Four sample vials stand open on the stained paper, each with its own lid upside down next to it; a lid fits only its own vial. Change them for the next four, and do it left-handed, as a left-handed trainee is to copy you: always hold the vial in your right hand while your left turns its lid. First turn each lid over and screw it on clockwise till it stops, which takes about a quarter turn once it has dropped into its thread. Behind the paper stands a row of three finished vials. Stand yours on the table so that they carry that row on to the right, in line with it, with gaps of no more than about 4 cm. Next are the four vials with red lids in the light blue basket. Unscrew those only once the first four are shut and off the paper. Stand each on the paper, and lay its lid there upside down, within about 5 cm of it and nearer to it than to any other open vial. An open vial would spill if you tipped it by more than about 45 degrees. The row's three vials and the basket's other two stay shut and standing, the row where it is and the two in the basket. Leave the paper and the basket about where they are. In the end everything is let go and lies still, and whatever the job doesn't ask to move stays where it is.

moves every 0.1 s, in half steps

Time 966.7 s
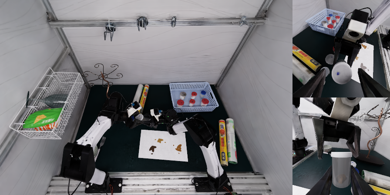C552 R495692353401491492493492599036 L495684351581553523532492406077

hold
hold
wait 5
L498500501501500502460
L498500501501500502460
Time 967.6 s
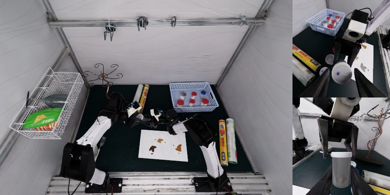C552 R495692353401491492493492599036 L495684351581553524533492406051

L500500500501500502475
L500500500500500500492
L500500500500500500493
L500500500500500500493
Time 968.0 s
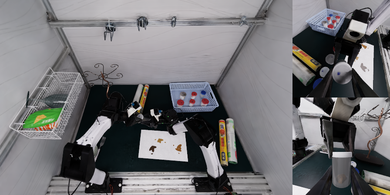C552 R495692353401491492493492599036 L495684351581553524533492406043

R500500500500500500533 L500500500501502502490
R500500500500500500533 L500502500502506503490
R500500500500500500524 L500502500505510504490
L500504500507512503490
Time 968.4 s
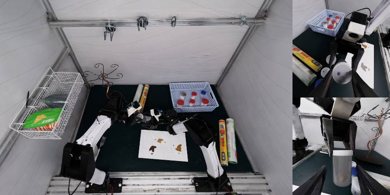C552 R495692353401491492493492599068 L495683352581554523531495405043

L499508498505514504490
L499508496506516501490
R520502500 L501504494506516501490
R540506504 L503504493506518501490
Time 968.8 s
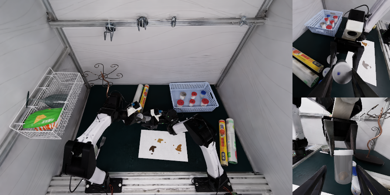C552 R496693354401492493494493600068 L494684352581554520525499403043

R572502505498504497500 L495504494503514500490
R591490503496508495500 L485504493502510499490
R608464499489522488500 L488506494497504500490
R613432500487534482500 L498506497
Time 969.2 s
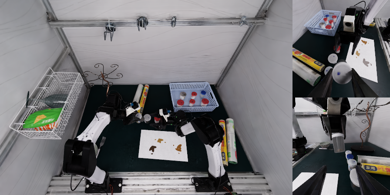C552 R513696356400498504504503600068 L492684352581555519523501403043

R617422505482544476500 L546512506496500508490
R619436515478554469500 L584518518497498512490
R630476520463562462500 L624528532496492518490
R639510518452566458500 L638534544496486522490
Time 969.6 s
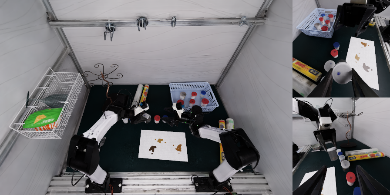C552 R533681358406511533534508594068 L506685353579559515519500402043

R650534517445572454500 L637536557496478525490
R660546513439574453500 L636536562497474527490
R666552509436576452500 L634536564497472527490
R671544508439578453500 L632538560498472528490
